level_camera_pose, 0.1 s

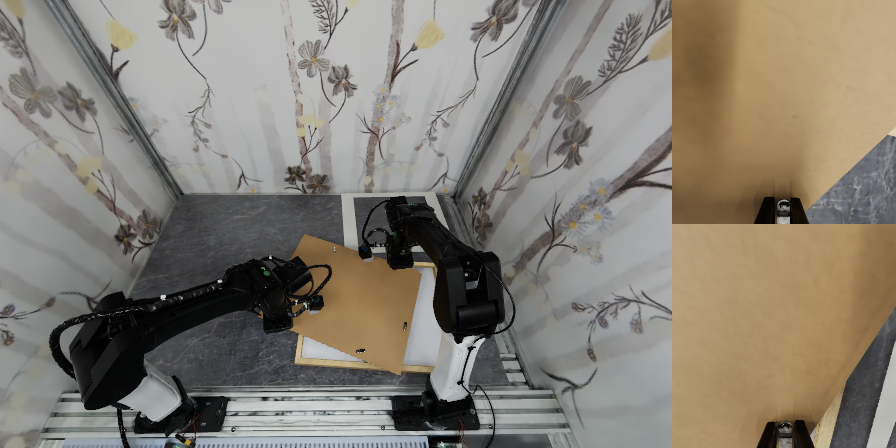R 187 724 433, 2 100 3, 1 -3 100, 8. L -142 734 263, 2 100 2, 19 2 -98, 8. Camera 803, 0 77 64, 100 -1 0
R547681358502600503501497600008 L465683316502600502519502402008

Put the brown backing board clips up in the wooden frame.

R550685359501600499490501599000 L472685309499600500517500401000
